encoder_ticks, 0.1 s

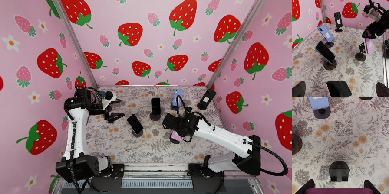R joints 59 81 75 -80 38 82, 213 -153 220, 54 -28 -79, -43 -90 2, 71. L joints 14 76 85 -85 68 75, 246 207 355, 31 -88 -35, -94 -33 1, 95. Camera -114 70 888, 63 0 -77, 0 -100 0
2716,2968,2900,1133,2479,2984,71,2207,2907,3011,1075,2827,2905,95

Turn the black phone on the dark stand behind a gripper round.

2670,2941,2840,1226,2480,2913,60,2207,2907,3011,1075,2827,2905,96
